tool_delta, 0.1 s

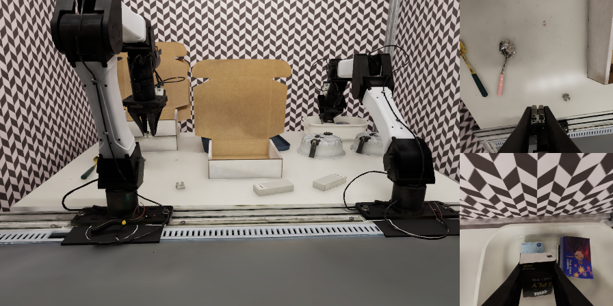R 387 258 1300, 1 78 62, 100 0 -1, 37. L -215 207 852, 2 99 15, 99 1 -16, 17. Camera 340, 0 30 95, 100 0 0

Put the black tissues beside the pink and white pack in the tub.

R500500500500500500494 L500500500500500500483
